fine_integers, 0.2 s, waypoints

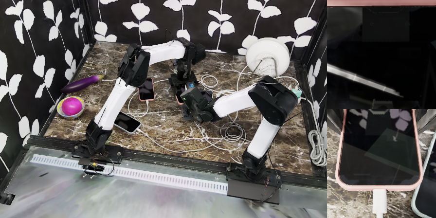R 242 -36 77, 71 30 -64, 40 -92 2, 33. L 341 9 71, -1 0 -100, 41 -91 0, 75. Camera -642 -85 1025, 67 12 -74, 17 -98 -1
24183,-3593,7700,-26502,-5642,-12552,3347,34085,914,7123,-30681,-6610,71,7478

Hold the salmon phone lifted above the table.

26294,-2108,6780,-26166,-5721,-12592,3383,34087,917,7122,-30680,-6609,69,3410
